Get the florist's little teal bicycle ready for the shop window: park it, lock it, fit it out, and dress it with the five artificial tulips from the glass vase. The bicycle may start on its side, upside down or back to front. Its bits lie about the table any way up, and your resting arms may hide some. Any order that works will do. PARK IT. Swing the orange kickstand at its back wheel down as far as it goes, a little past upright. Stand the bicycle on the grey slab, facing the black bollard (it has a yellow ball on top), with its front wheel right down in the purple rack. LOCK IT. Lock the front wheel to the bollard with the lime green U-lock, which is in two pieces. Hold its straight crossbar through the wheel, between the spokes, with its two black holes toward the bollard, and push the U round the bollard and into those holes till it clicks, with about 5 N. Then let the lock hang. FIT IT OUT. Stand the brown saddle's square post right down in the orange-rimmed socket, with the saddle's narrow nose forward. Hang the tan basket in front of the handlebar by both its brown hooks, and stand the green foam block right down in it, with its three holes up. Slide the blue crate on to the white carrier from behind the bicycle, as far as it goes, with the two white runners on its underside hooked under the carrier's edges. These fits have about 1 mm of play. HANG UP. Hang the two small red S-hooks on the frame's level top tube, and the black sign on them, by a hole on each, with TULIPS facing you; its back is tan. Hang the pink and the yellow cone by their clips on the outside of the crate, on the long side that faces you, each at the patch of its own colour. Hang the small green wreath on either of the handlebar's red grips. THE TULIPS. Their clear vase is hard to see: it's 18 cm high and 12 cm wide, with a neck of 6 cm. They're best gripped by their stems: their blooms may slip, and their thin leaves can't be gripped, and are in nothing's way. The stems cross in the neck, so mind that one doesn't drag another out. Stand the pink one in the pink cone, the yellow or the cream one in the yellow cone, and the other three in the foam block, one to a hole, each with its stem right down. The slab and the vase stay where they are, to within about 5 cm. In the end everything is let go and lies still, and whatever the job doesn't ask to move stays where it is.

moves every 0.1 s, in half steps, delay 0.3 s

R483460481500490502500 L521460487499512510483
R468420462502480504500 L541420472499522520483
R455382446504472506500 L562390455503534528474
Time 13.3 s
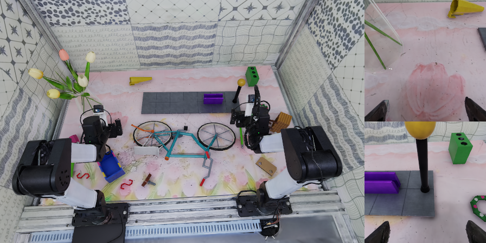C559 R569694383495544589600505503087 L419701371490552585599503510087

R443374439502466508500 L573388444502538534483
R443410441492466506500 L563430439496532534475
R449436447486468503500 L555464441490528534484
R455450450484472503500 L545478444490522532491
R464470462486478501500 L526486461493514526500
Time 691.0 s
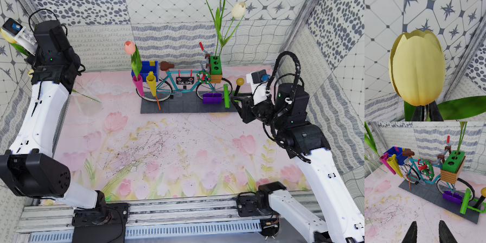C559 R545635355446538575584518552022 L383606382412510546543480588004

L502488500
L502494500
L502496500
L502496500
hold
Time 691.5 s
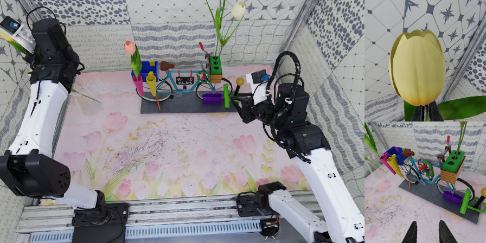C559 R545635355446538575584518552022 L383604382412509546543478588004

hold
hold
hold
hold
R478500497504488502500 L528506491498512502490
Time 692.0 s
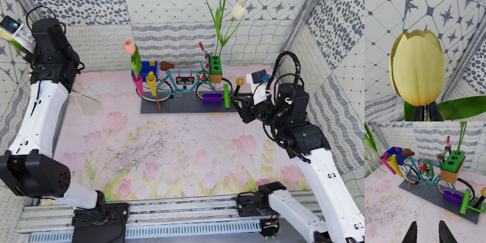C559 R545635355446538575584518552022 L383603382412508546543477587004

R456500494508478504500 L557512483496524502495
R446500493508472506500 L571512476496530504500
R434504493510466508500 L576500468500536504500
R430502492512462509500 L578494466504538504500
R432500491512464509500 L574500472502536502498
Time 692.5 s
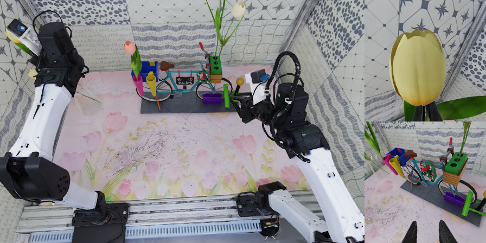C559 R542634355442537573581518555022 L388607382414509551548480585003

R430494488514462509500 L577504478500538504498
R431492486516460509500 L579510480498540504498
R435494487516462509500 L577514480496538504498
R433498487516462509500 L579512478498540504498
R429498484515460511500 L581510474498540504498
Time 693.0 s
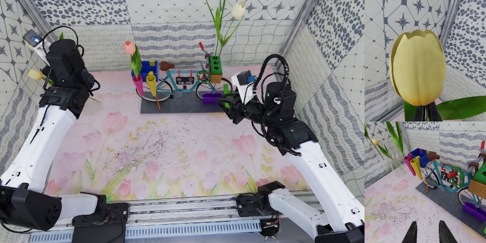C559 R531635354427531561568520571022 L404607375427507568566481573002

R433496485514462509500 L577514476496538504498
R433496485513462511500 L579512476496538504498
R433494483515462511500 L581516476496540504498
R437492481515462511500 L577522476494538506498
R435494481515462511500 L579524476494540506498
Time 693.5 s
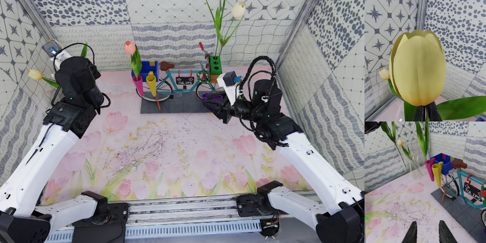C559 R519636353414523546550518585022 L420609370445507583581483556002

R435492481515460511500 L581524474494540506498
R437490481515462511500 L579524476494538506498
R437486481517462511500 L581524474494538506498
R435474481521462513500 L582526472494540508498
R439470481521464513500 L577526474494538508498
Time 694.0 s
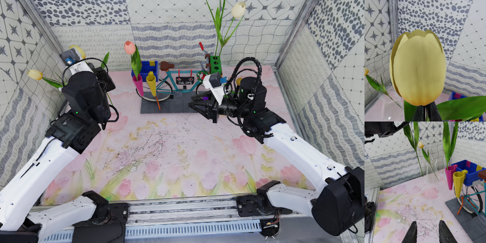C559 R507637352405517527530517594022 L436611365466507594593485535002

R439474481521462513500 L580526472494538508498
R437478479519460513500 L584524472494540508498
R441480481517462513500 L580526472494538506498
R459482482513474511500 L580526470494538506498
R481484483512484507500 L578526470494538506498
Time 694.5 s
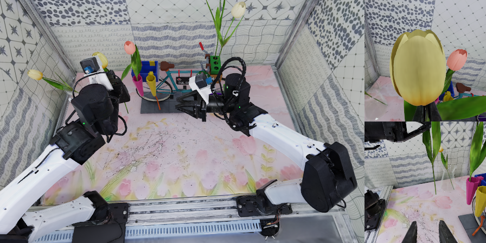C559 R496637351401510508509511599022 L452613360488508599598488513002

R493482486508490504500 L576524472494538506498
R493486490506492504500 L551520479496528506498
R494488492506494502500 L545520482496524506498
R494490494504496502500 L543522484496522506498
R494494496 L543520484496522506498
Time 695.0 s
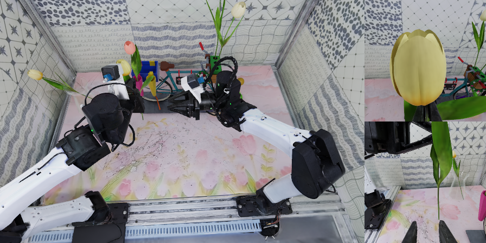C559 R490636349400506496497507600022 L467615354510510599599490491002

R496498496 L539522486496520506498
L535522490496518506498
L533522490496516506498
L530522492496516504498
L530522492496514504498
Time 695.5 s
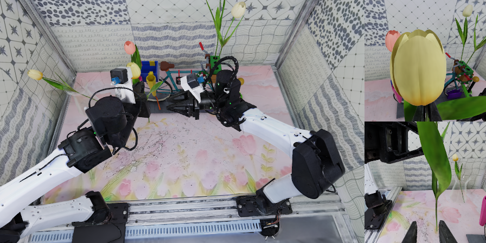C559 R489635348400505494494504600022 L473616352520511597598492481002

L528520491496514504498
L524518491496514504498
L518516495498510504498
L512514497498508502498
L510514497498508502498
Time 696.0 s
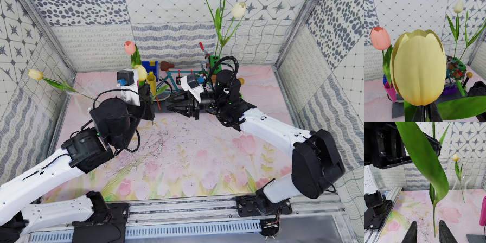C559 R489635348400505494494504600022 L477617350525512596597493476002

L510514497498506502498
L510514497498506502498
L506512496
L504506498
hold
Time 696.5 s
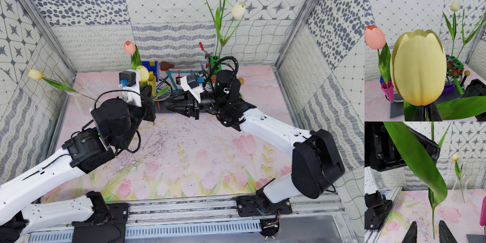C559 R489635348400505494494504600022 L478618350527513595596493473002

L500496498
L498496500
L498496500
L498496500
L498496500
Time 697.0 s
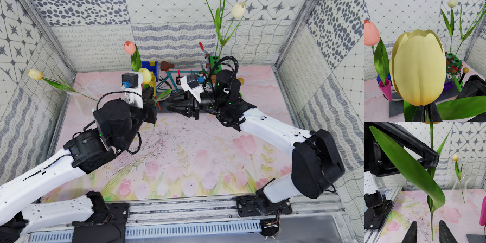C559 R489635348400505494494505600022 L479620350529514595596494471002

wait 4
R488502503502498504500
R476504505505498510500
R468504506507498514500
R468500506509498516500
R474494503507500514500
R478490501505502510500
R482490499502502506500
R482490499
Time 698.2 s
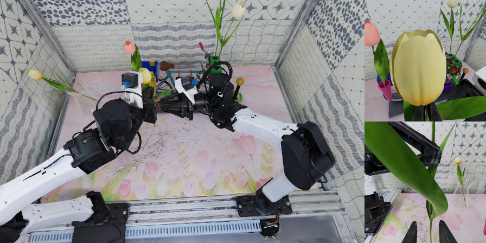C559 R484637349400501491491501600022 L479620350529514595596494471002

R480492503
R480492505
R486492505
R488492505
R486492505
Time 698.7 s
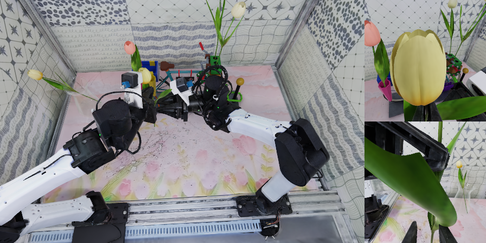C559 R480637348400498491491499600022 L479619350529513595596493471002

R488492503
R488494503
R490496503
R492496506
R496498506
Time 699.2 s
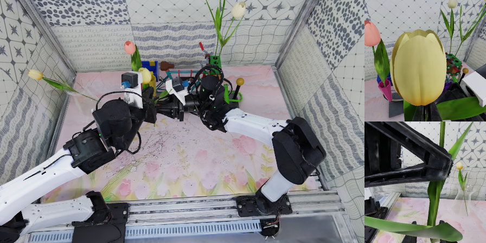C559 R477636348400498491491499600022 L479619350529513595596493471002

R498498506
R500498504
R500498504
R500498504
R500498504
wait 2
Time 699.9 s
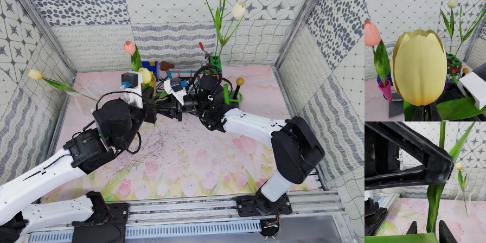C559 R476636348400498491491499600022 L479619350529513595596493471002

R500500502500502500495
R500500500500500500495
R500500500500500500495
R500500500500500500495
R500500500500500500495
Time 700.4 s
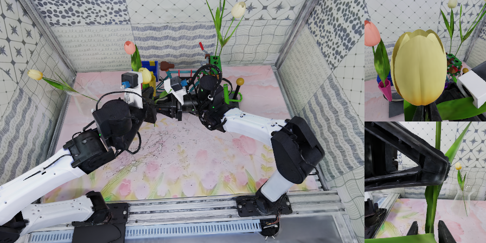C559 R476636349400498492492500600019 L479619350529513595596493471002

R500500500500500500495
R500500500500500500495
R500500498500500500495
R500500498500498500495
R500500496
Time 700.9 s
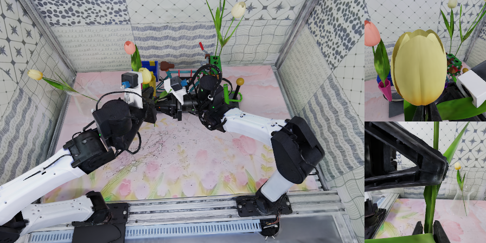C559 R476636349400497493493500600009 L479619350529513595596493471002

hold
hold
hold
R500500496500498500509
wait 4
R500500498500498500490 L500500500500500500517
L500500500500500500517
L500500500500500500513
R500500504
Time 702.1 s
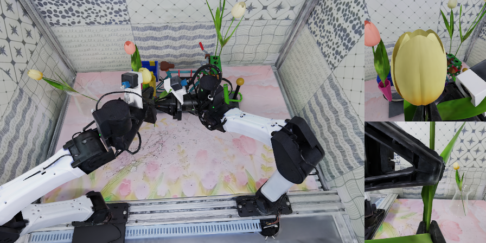C559 R476636349400497494494500600004 L479619349529513595596493471004

R500498506
R500498508
R500498506 L496498492
R500498504 L493496482
R500498504 L490496469
R500500504 L486500465
L484508467496496504500
